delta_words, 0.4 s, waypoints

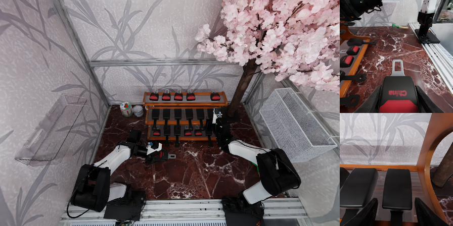R 257 733 553, -3 34 94, 100 0 3, 62. L -48 766 323, 93 36 -6, -6 -1 -100, 51. Camera 905, -1 77 63, 100 1 0

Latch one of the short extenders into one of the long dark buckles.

R right 1 away 1 tipaway 0 close 43 L right 0 tipaway 0 close 42
